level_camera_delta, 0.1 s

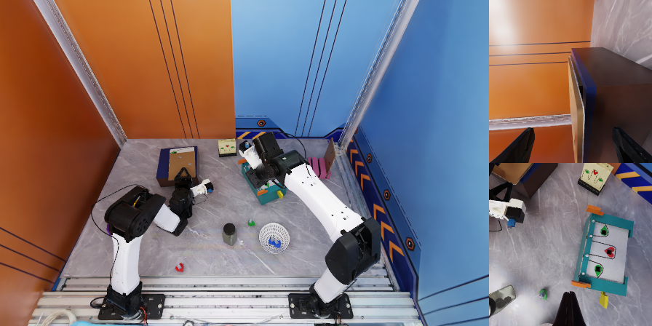R 37 645 499, -29 82 50, 77 -11 63, 0. L -254 790 602, -16 6 99, -2 100 -7, 76. Camera 879, 0 76 65, 100 0 0

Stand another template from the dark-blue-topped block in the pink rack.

R500500500500500500500 L500497500501500499491
